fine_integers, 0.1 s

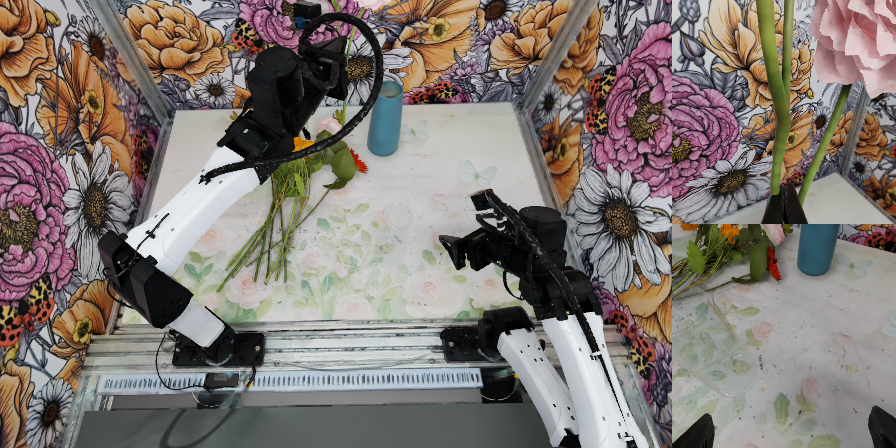R 197 -228 201, 72 41 -56, 49 -87 -1, 94. L 411 16 482, 87 -49 7, -49 -87 9, 3. Camera -160 22 888, 48 1 -88, -1 -100 -2
19725,-22848,20095,-24921,-6408,-13228,9419,41136,1572,48152,18474,-3955,19389,280

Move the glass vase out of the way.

18937,-20205,19951,-23028,-8592,-13253,9480,43376,-634,52676,15599,-4315,20370,0
